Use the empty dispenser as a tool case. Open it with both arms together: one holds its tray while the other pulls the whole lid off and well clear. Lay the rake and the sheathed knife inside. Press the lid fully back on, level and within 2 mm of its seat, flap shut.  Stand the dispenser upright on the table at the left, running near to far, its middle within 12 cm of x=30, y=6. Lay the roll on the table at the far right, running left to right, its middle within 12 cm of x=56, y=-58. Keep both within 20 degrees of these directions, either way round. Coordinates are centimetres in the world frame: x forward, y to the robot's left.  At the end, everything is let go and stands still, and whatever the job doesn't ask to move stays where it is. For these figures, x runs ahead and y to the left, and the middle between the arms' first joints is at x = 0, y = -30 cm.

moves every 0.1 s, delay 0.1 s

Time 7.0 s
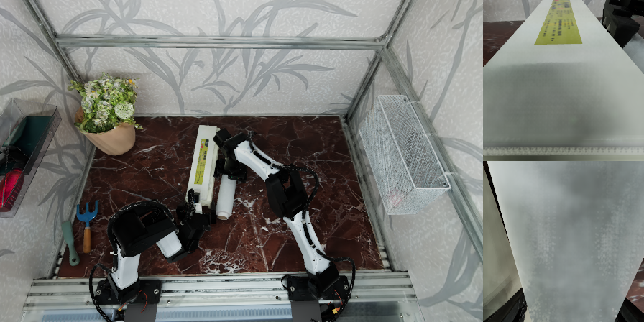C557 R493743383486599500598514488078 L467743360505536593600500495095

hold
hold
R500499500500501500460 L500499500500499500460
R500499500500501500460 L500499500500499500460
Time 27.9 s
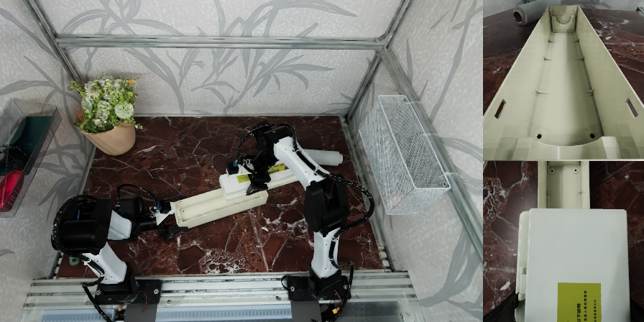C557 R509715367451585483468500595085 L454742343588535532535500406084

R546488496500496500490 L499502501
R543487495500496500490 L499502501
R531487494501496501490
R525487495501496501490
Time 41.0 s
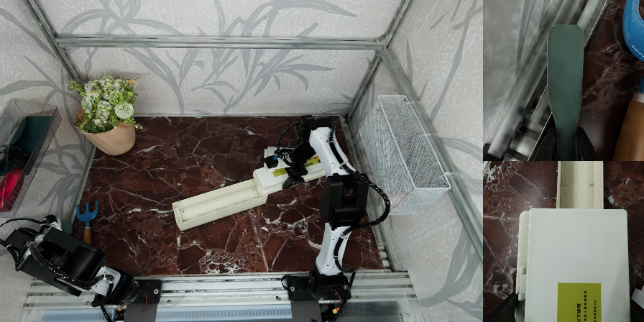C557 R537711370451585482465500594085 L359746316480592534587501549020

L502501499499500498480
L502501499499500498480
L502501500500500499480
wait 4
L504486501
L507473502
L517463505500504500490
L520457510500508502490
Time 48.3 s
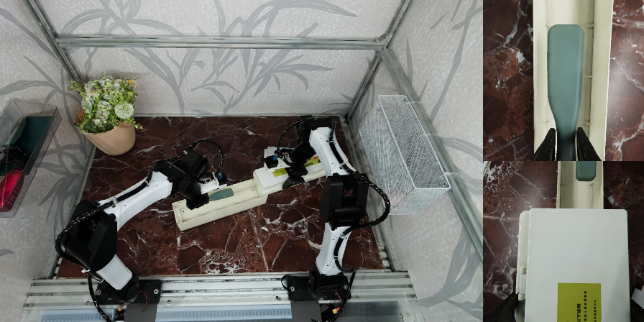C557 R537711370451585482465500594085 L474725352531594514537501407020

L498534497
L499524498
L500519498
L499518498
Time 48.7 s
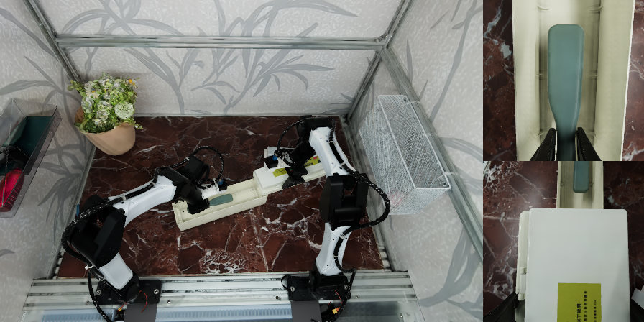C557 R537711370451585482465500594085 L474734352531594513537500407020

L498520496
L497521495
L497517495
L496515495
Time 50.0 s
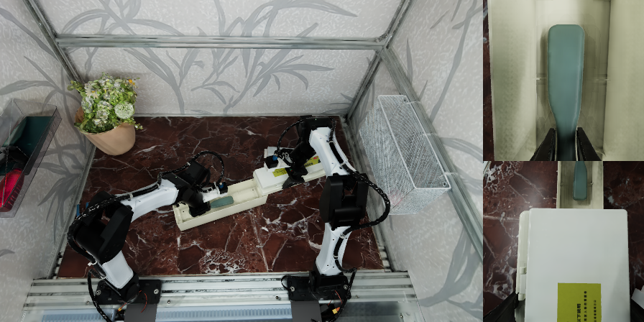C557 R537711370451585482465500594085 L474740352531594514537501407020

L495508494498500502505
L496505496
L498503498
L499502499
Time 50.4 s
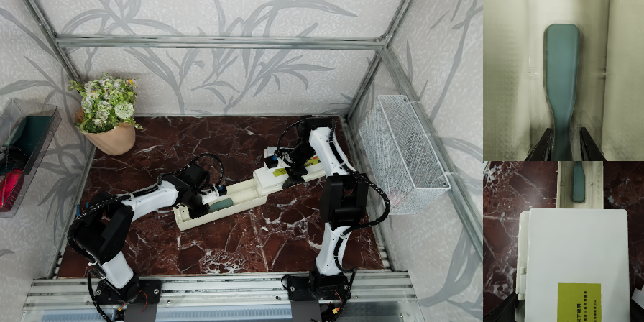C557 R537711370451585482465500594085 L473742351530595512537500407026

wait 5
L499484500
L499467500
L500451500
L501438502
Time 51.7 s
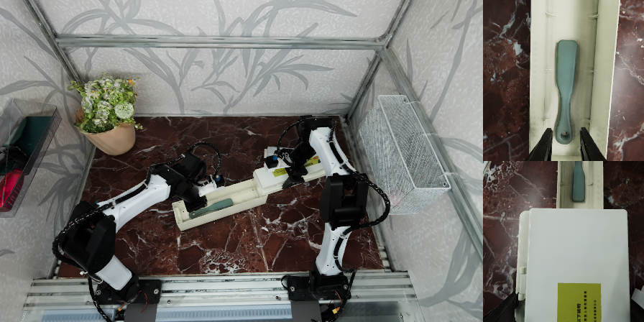C557 R537711370451585482465500594085 L471726351530594515542501409026

L458494488498484502500
L457495489498483501500
L456492491500482500508
L456491492501481500508
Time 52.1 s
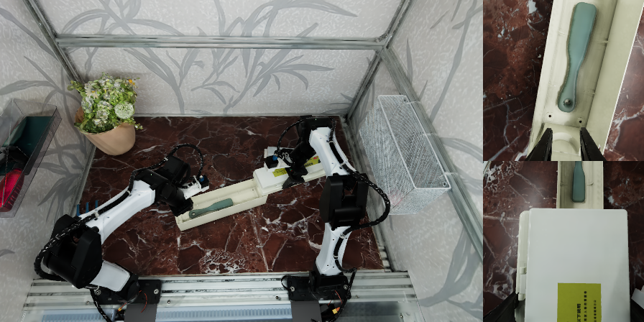C557 R537711370451585482465500594085 L458726347525595516555499417028

L459493491500482500505
L458493490500482500508
L457494490500482500508
L459495489499483501500
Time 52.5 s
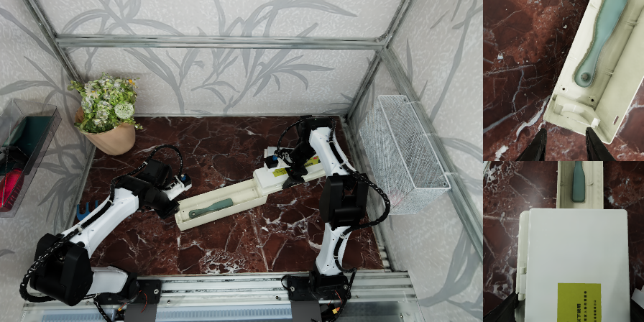C557 R537711370451585482465500594085 L446725345522595521570500428039

L458496488499482501508
L458498488499482501508
L459499487499483500500
L459500488499483500500
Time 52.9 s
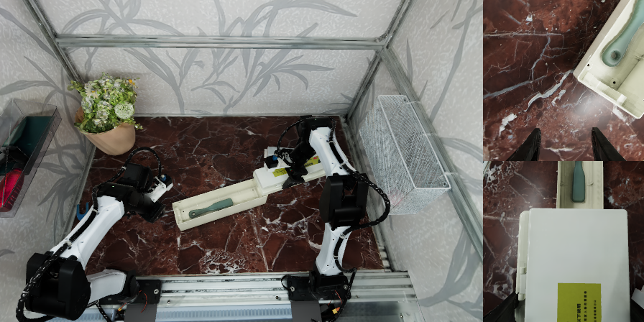C557 R537711370451585482465500594085 L432725342517596524582500443048

L459500488500483500500
L463501488500485500500
L463502487500486500500
L462502488500486500500
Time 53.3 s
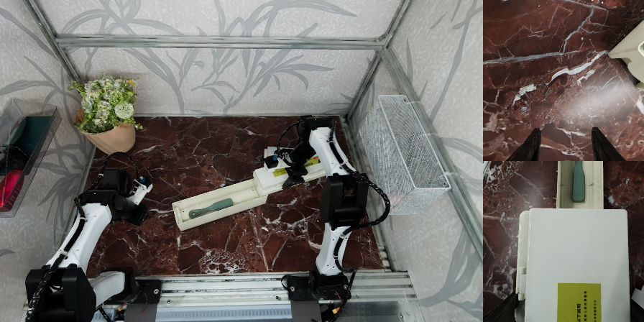C557 R537711370451585482465500594085 L419726339511596526592500462048

L465503489500487500500
L466504489500487500500
L465505489501487499500
L466504491501487499500
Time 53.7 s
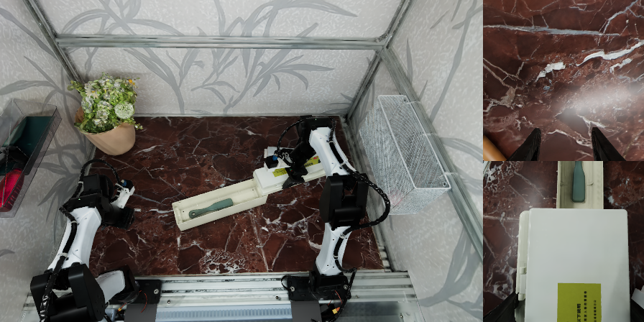C557 R537711370451585482465500594085 L406729335505597525598500479048

L465504493502487500500
L465506495502487500500
L466507495502487500500
L464508495502486500500
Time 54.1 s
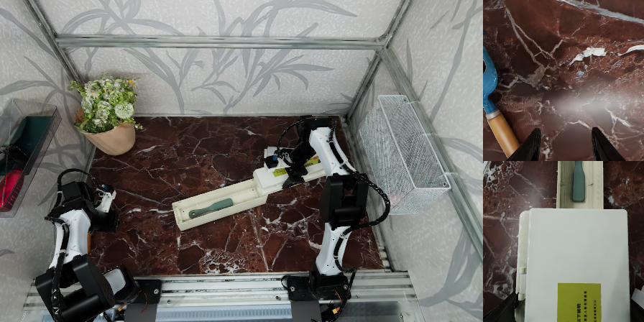C557 R537711370451585482465500594085 L394732332501597524600500497048

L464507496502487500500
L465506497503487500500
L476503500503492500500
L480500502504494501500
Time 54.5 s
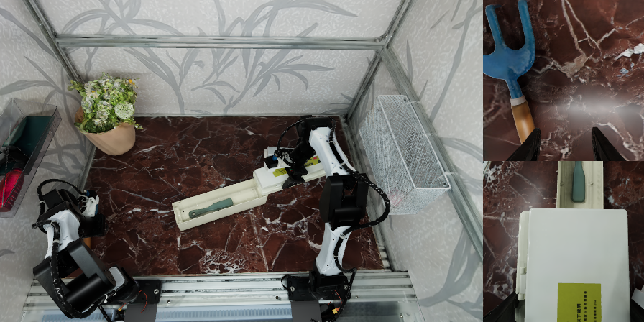C557 R537711370451585482465500594085 L383735328497597523599499514048

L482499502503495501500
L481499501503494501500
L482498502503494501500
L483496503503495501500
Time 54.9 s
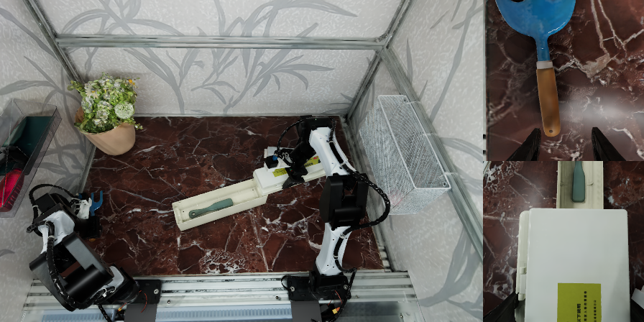C557 R537711370451585482465500594085 L379738327496597522598499521048

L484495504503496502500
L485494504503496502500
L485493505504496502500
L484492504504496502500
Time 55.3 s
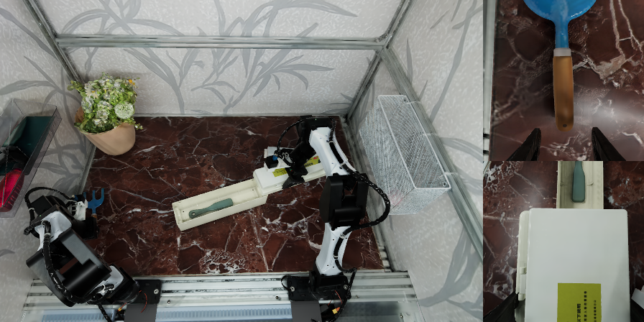C557 R537711370451585482465500594085 L376739326496598522597499525048

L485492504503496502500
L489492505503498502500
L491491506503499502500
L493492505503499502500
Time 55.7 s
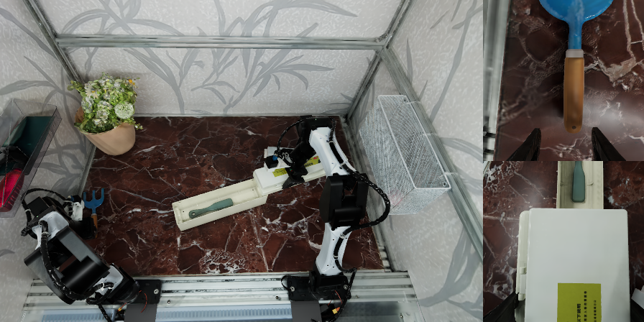C557 R537711370451585482465500594085 L374739326495597522596499527048

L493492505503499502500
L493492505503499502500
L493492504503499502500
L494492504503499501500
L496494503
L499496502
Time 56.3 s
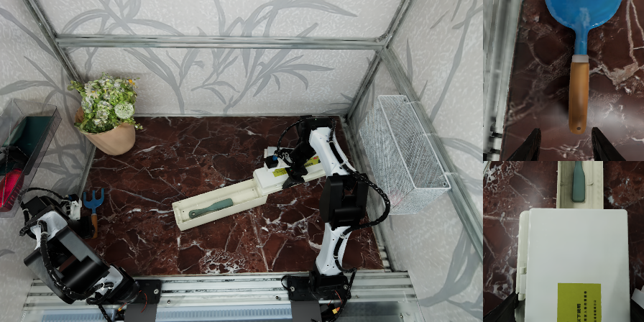C557 R537711370451585482465500594085 L372738327493597523596500528048

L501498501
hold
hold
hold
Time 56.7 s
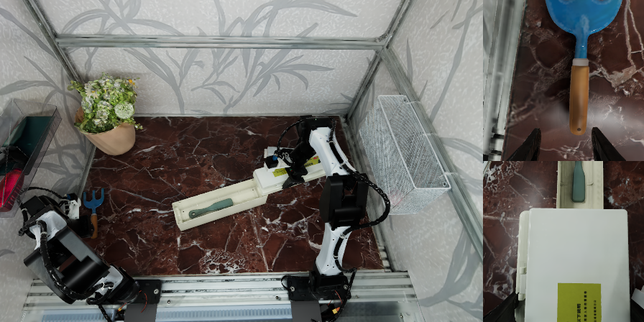C557 R537711370451585482465500594085 L372737328493597525596499528048

L502500508
L503500516
L503500521
L503502520
L501504516
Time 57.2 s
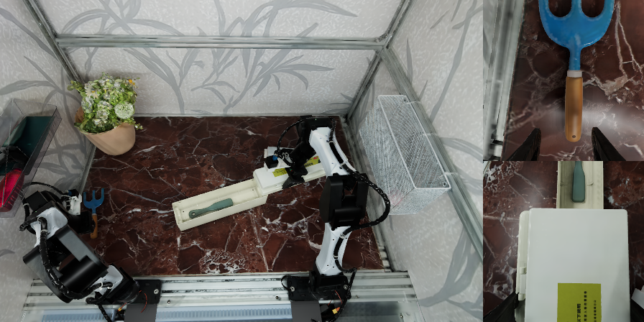C557 R537711370451585482465500594085 L372736332494596526596499528048

L500504512498499501500
L499504511
L499504510
L499504510
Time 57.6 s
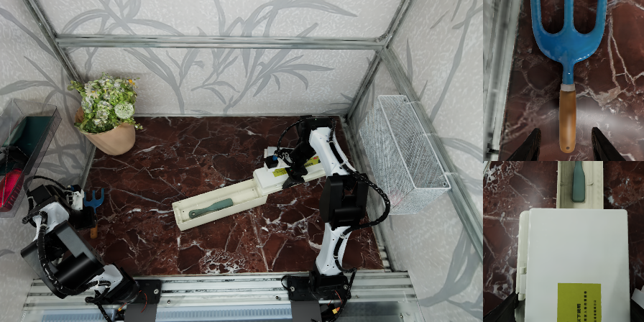C557 R537711370451585482465500594085 L373736336494596526596498528048

L499504510
L499504508
L499504505
L499504502
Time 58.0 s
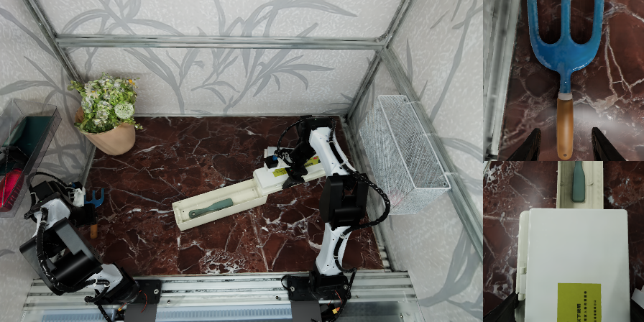C557 R537711370451585482465500594085 L373736338494596526596499528048

L498505502
L498505502
L498504502
L499503501
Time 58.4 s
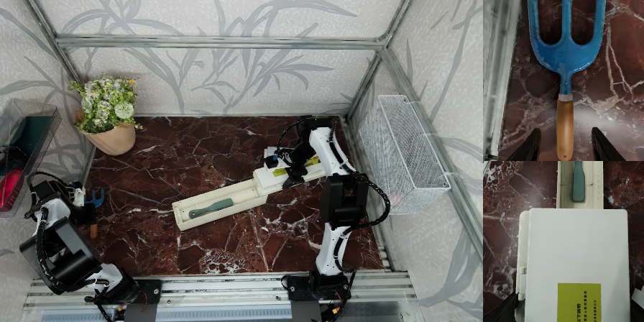C557 R537711370451585482465500594085 L373737338494597525596499528048

hold
hold
hold
hold
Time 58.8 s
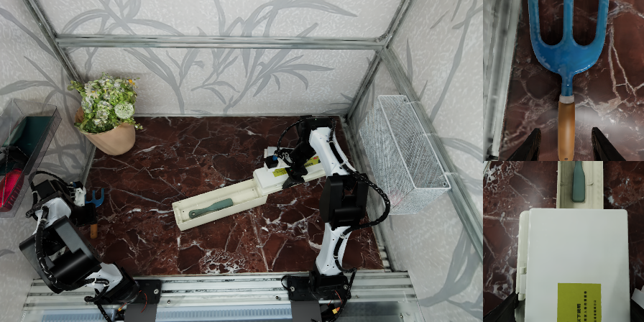C557 R537711370451585482465500594085 L373737338493597524596500528048

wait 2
L499507504501501500500
L498512507
L498512507501502501500
L499513505501501500494
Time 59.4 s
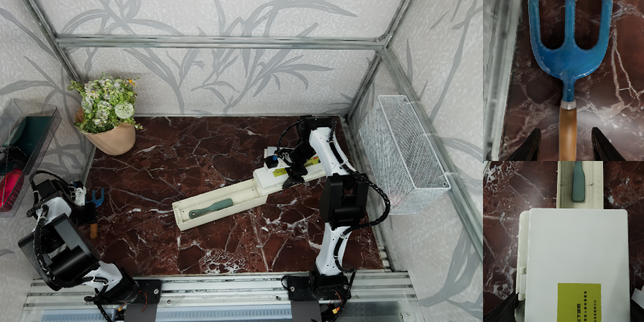C557 R537711370451585482465500594085 L372739340492597525596500528048

L501512502501501500494
L502514500
L504515498
L505515497
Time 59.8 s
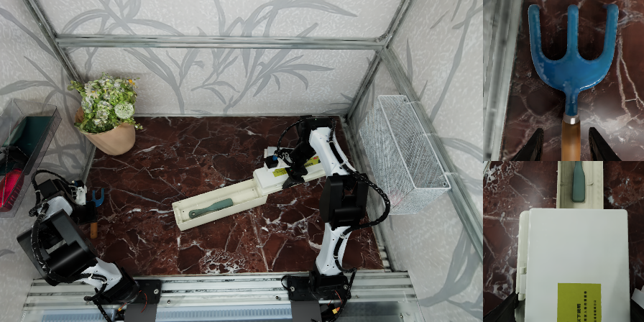C557 R537711370451585482465500594085 L371741342491596526596501527043

L506515496498501498500
L506514496498500498500
L506511496
L505508495
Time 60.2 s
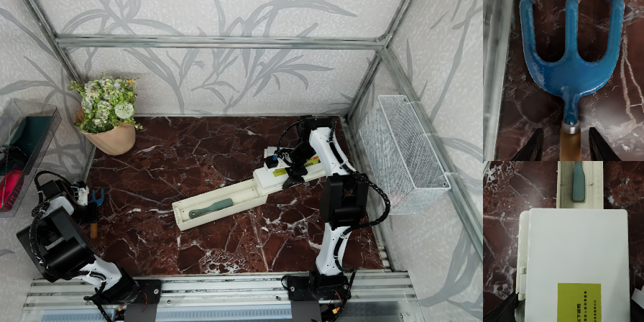C557 R537711370451585482465500594085 L371744342492596526596501527043

L505507494
L505507493
L505507493
L504506494
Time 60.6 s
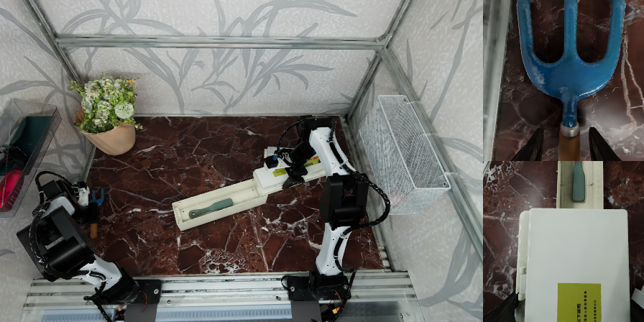C557 R537711370451585482465500594085 L371745342492596526596501527043

L502503497
L501501499
hold
hold
L500500499500500500460
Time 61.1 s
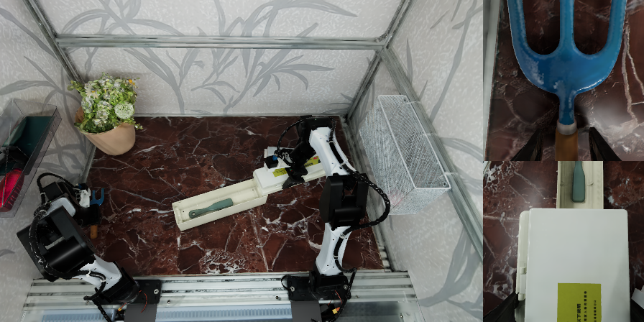C557 R537711370451585482465500594085 L372746341493597525596500527043

L500500499500500500460
L501500500500501500479
L501500500500501500480
L501500500500501500480
L500500499500500500480
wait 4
L504486500
L508472500
L519462501500505500490
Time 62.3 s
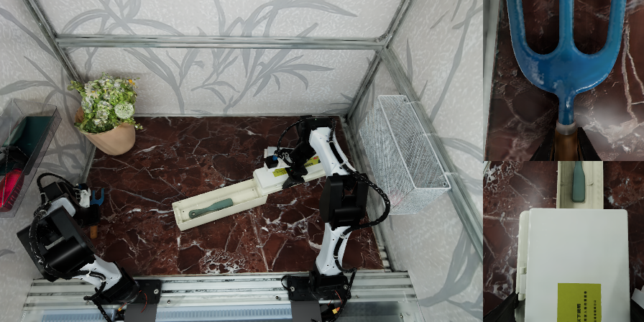C557 R537711370451585482465500594085 L373745341493597524596500527020

L526455505501509501490
L534460507501514501490
L539469504500516500490
L536478502500515499490
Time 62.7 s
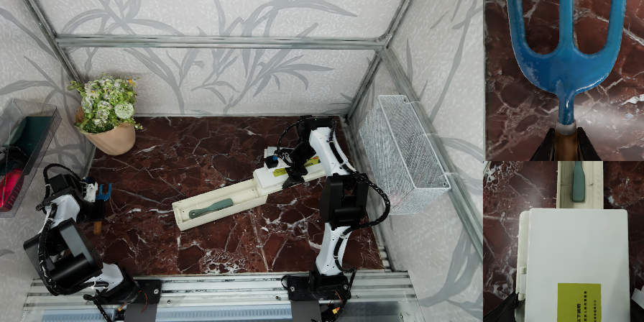C557 R537711370451585482465500594085 L382736342496597525599500516020

L535479502500516500490
L537478504501517500490
L535478505502516500490
L536477506502517500490
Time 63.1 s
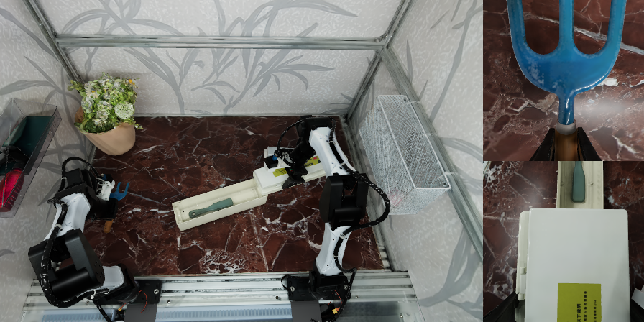C557 R537711370451585482465500594085 L394732343501597523600500498020

L537475507503517500490
L534475507503516500490
L537475507504516500490
L538476507503517500490
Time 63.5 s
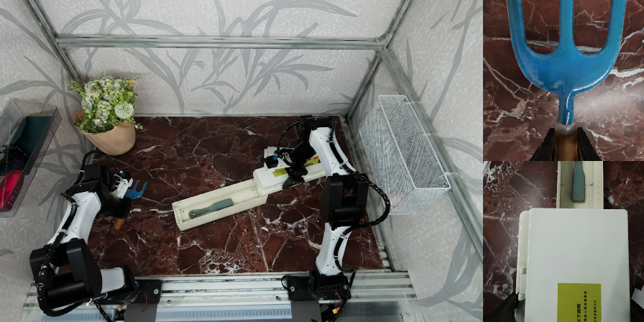C557 R537711371451585482465500594085 L406729344505597522598499479020

L535477507503515499490
L536477507503516499490
L537479507503516499490
L535481506503515499490
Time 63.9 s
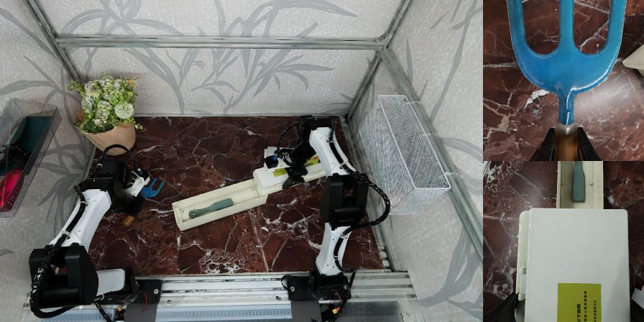C557 R537711371451585482465500594085 L418725345509597521592500461020

L539483507502516499490
L540485507502516499490
L536487508501515499490
L538488507501515499490
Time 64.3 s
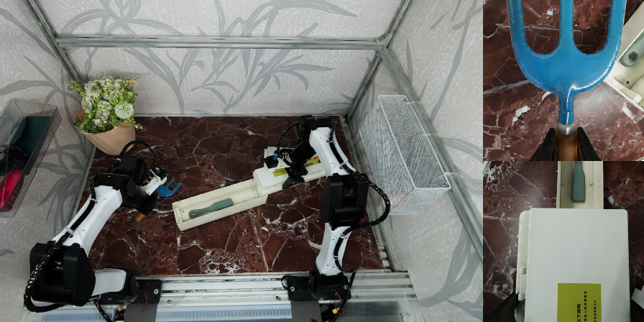C557 R537711371451585482465500594085 L431723346513597520583500444020

L539488508501516499490
L537489508502515499490
L540490508502516499490
L541490508502517499490
